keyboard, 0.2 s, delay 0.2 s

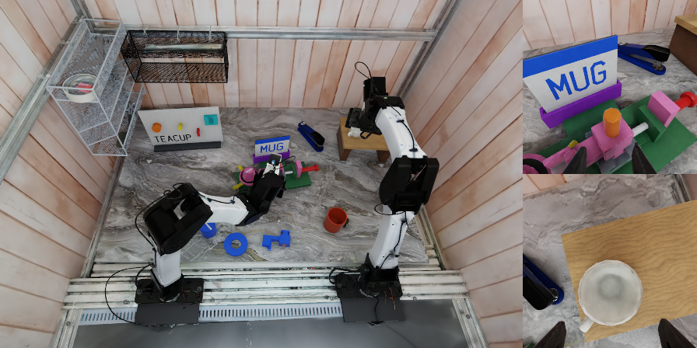R 373 770 701, 14 86 49, 96 0 -28, 76. L 63 832 541, 29 36 89, 95 2 -31, 36. Camera 950, 2 84 54, 100 -2 0

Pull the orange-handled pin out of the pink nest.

R> f1 L> d4 f4 w10 l1 x1
